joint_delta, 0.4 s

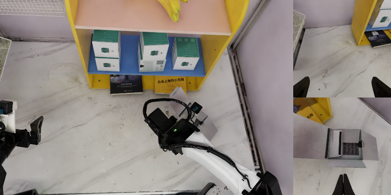R joints 40 79 59 -61 41 77, 257 -223 148, 49 -43 -75, -65 -76 2, 0. L joints 14 38 42 -36 20 12, 257 304 243, 87 -14 -48, -16 -99 0, 94. Camera -4 -15 950, 42 -8 -90, -3 -100 8

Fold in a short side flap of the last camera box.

R423491423667564393500 L500500500500500500501
